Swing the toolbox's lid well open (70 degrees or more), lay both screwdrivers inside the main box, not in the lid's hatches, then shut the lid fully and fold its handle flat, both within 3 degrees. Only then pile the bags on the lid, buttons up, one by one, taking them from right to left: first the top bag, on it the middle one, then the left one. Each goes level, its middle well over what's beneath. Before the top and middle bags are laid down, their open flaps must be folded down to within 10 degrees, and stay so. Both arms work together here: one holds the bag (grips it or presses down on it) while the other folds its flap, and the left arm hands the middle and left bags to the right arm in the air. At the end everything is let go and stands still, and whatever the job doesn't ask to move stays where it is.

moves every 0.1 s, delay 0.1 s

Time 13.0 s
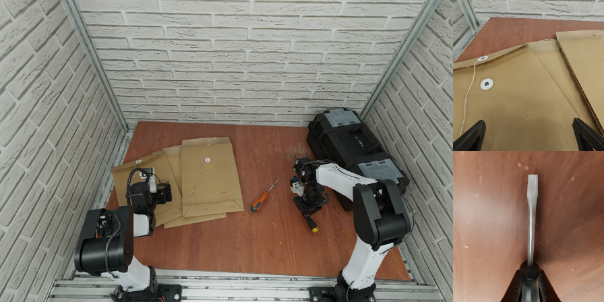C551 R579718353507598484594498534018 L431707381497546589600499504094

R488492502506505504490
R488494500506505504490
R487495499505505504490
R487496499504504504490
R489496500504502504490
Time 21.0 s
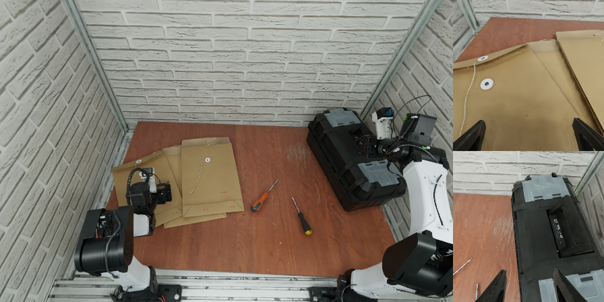C551 R617650388494564576600501507050 L431707381497546589600499504094

hold
R510505509501498501511
R520509519502496502511
R519507519503495501506
R520501524506493501515
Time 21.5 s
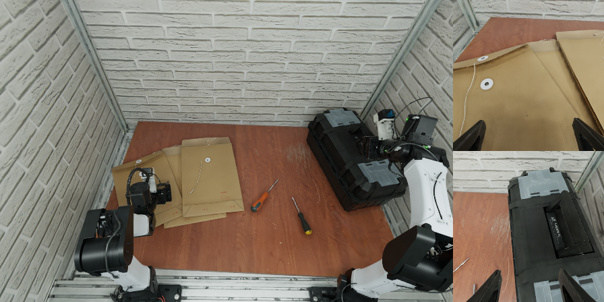C551 R621655390493567574600504506061 L431707381497546589600499504094

R518491528510491500515
R522487532512490500507
R523493534511490500509
R518497532510490500509
R511495527509491499505
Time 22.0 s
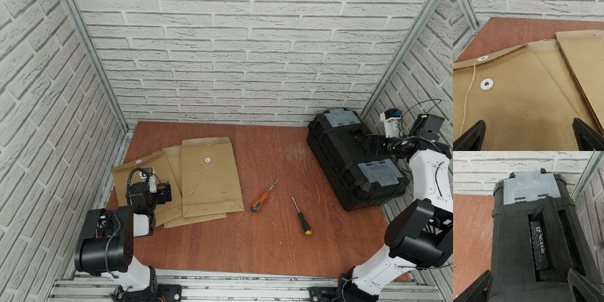C551 R631661400486564576599508512082 L431707381497546589600499504094

R504495523509492499500
R500494520508494498500
R499494518507495498500
R498493515506496498500
R497494514506497498500
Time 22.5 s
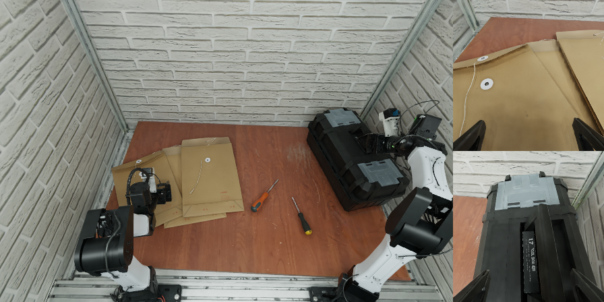C551 R634666406482561577598508517084 L431707381497546589600499504094

R497493513506497498500
R495494513505497498500
R494499512504497499500
R492502512503497500500
R492502512503497500500
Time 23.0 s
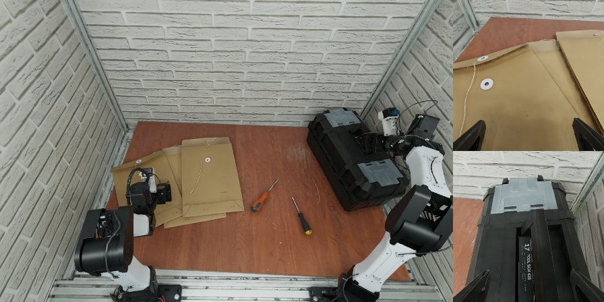C551 R635666409482559578598506517084 L431707381497546589600499504094

R493502510502498500500
R493502508
R494500506
R494499505
R494500504
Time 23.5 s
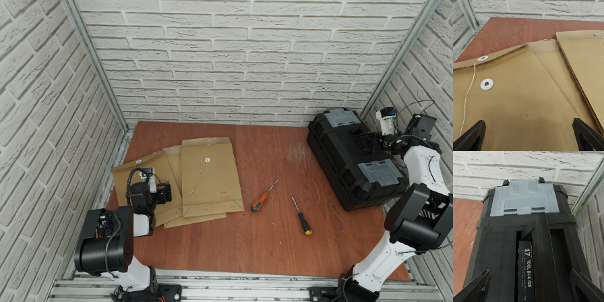C551 R634667411482559579598505518084 L431707381497546589600499504094

R494500504
R495500504
R497500502
hold
hold
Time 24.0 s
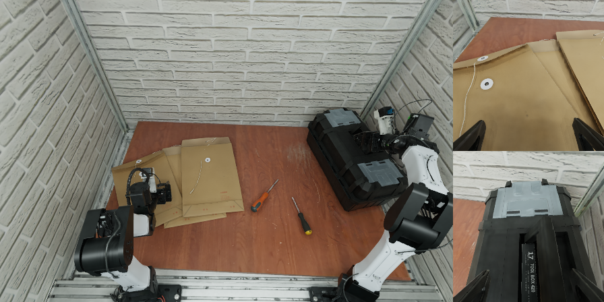C551 R633667412481558579598505519084 L431707381497546589600499504094

R500499500501500500460
R500499500501499500460
R500500500500499500460
R499500499500499501460
R499500498499499501466
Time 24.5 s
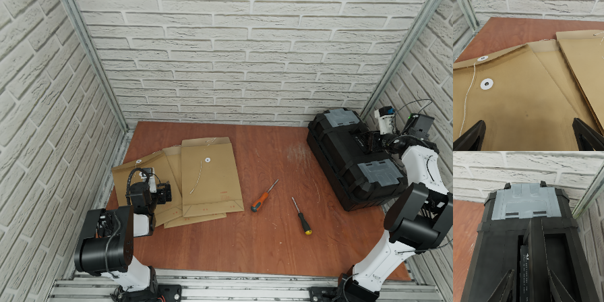C551 R633667412482557580598505519024 L431707381497546589600499504094

R499501498499499501488
R500501499499500500488
R500501499499500500488
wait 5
R497498498500500495490
R494495498502500490490
R488491496503500482490
R483487495505500475490
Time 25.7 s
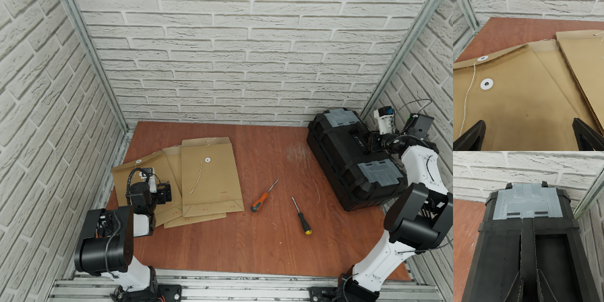C551 R633667412482557580598502520013 L431707381497546589600499504094

R478482494506501471490
R473477493506501471490
R471476493507500469490
R472477494507499468490
R471482494507499468490
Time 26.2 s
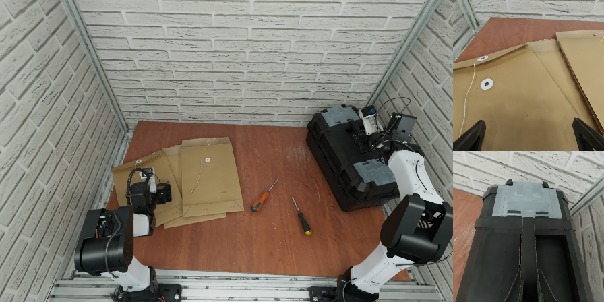C551 R624662410500556583594472519013 L431707381497546589600499504094

R471486494507499467490
R470489494507499467490
R470492494507499467490
R471495494506499468490
R471497494506499468490
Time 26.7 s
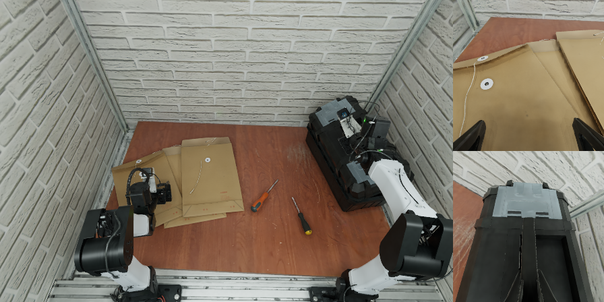C551 R612656408518546587578440516013 L431707381497546589600499504094

R472502494506499468490
R472505494506499468490
R473509494505499468490
R474511494505500468490
R475513494504501468490
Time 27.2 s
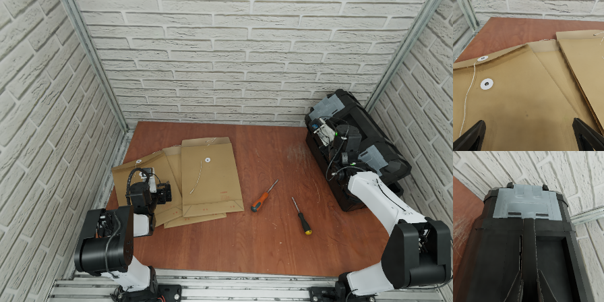C551 R598655405530530590552416511013 L431707381497546589600499504094

R475514494504502468490
R477517494504502470490
R477518494503502472490
R478520493503502475490
R480520493502502479490
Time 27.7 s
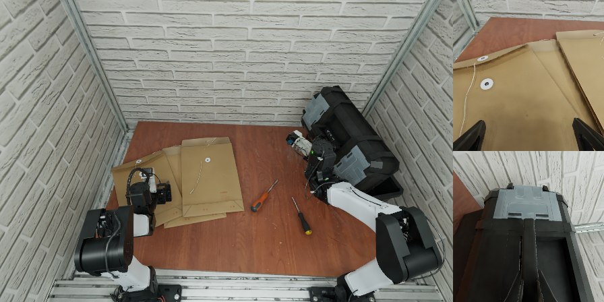C551 R586659403537512592521402505013 L431707381497546589600499504094

R483518492501502484490
R486517493500502488490
R490516493500502491490
R493515494500502493490
R495513494499502495490
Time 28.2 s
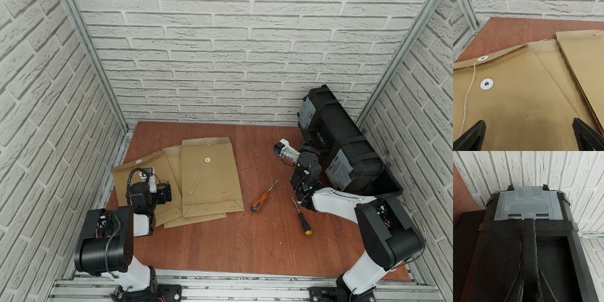C551 R577664402538504592504400502013 L431707381497546589600499504094

R497512494499502496490
R498512494499502496490
R498512494499502496490
R498512494499502496490
R501509494499502497490
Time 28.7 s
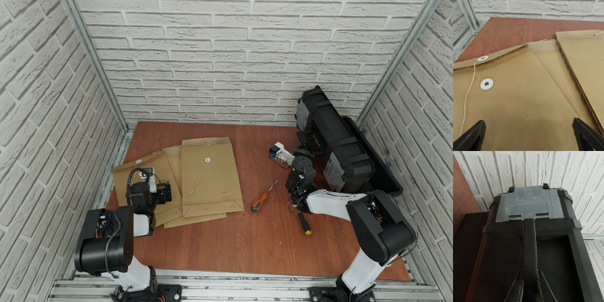C551 R574667402538502593501400502013 L431707381497546589600499504094

R503507495499502497490
R505505495499502497490
R505504495500502497490
R505504495500502498490
R505504495500503498490
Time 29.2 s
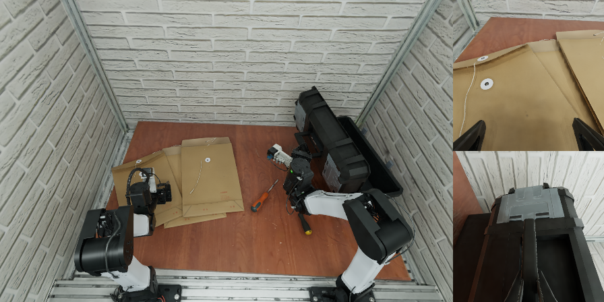C551 R573668401537502593500400502013 L431707381497546589600499504094

R505503496499503498490
R505501497499503499490
R505501498
R505501498
R505501498
R505501498
R505501498
R505500498
R505501498
R505501498
R505500498
R505500498
R504500498
R504500498
R504501498
R504500498
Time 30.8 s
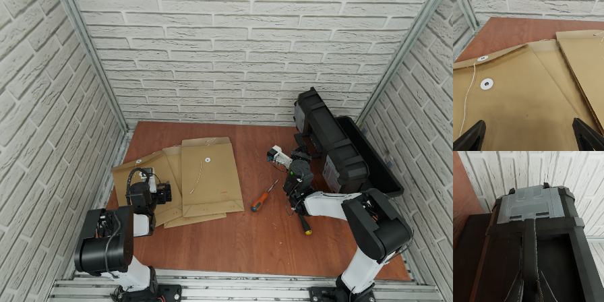C551 R572669401537502593499400502013 L431707381497546589600499504094

R504500499
R503499499
R502499499
R502499500
hold
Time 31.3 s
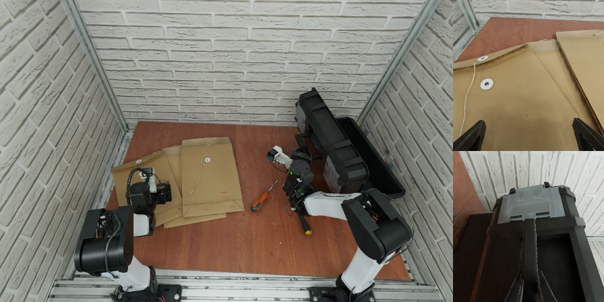C551 R573669400538502592499400503013 L431707381497546589600499504094

hold
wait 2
R500498500501499499514
R500498500501499499509
R499498501501499500507
R486490505506493505500
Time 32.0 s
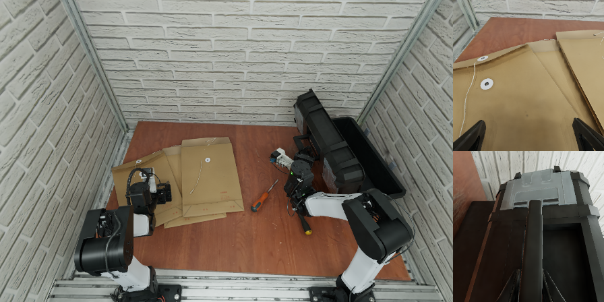C551 R578672399546505589493401509023 L431707381497546589600499504094

R480487507508490507500
R481487507508490507500
R483487507508491507500
R484489506507492506521
R488490505505493505521
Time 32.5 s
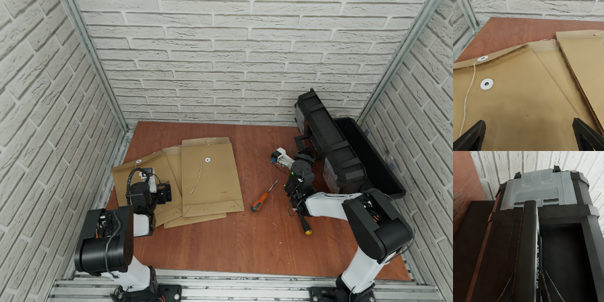C551 R577671399544504590495400507027 L431707381497546589600499504094

R492493504503496503511
R497498502
hold
hold
R495501494500500499508
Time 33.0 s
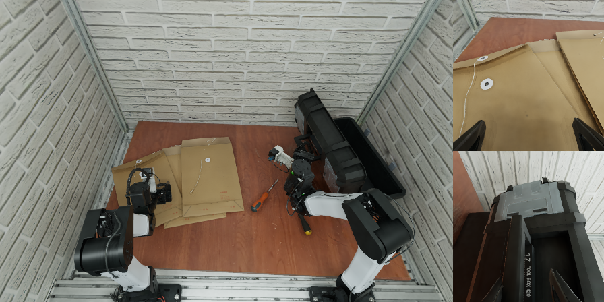C551 R574669401539502592498400502042 L431707381497546589600499504094

R489502488500500499508
R480502479499501501500
R477504471498503503500
R483506476497506508500
R491510484496508512500
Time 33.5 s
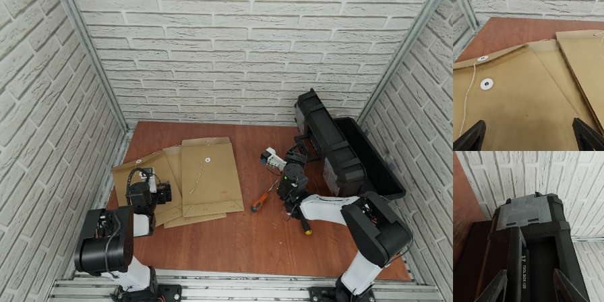C551 R564666396535500594503400499050 L431707381497546589600499504094

R499514492495510514500
R500514495495510515500
R499514494495510515500
R499515493495509515500
R500517493495509514500
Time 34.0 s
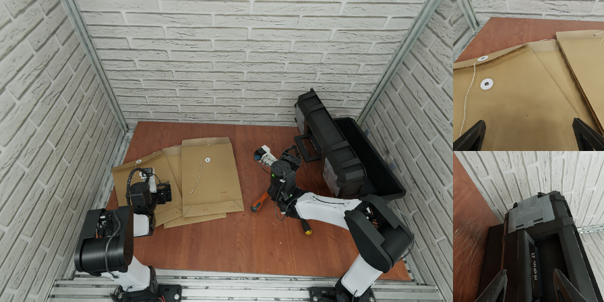C551 R559667394539509591524403500050 L431707381497546589600499504094

R501518492495509514500
R502519492495510513500
R503519491495510513500
R503521491495510512500
R504524490494510511500
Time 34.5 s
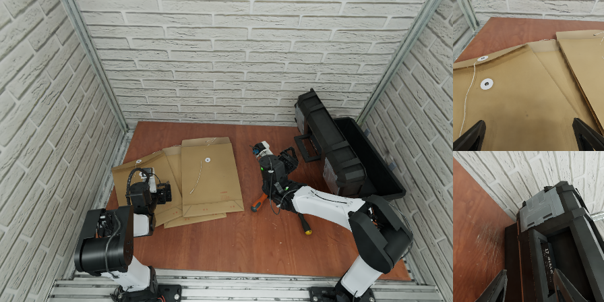C551 R557669393542520589545411498050 L431707381497546589600499504094

R504527490494510510500
R503529490494510510500
R503532490493510509500
R503533490493511509500
R503533489493511510500
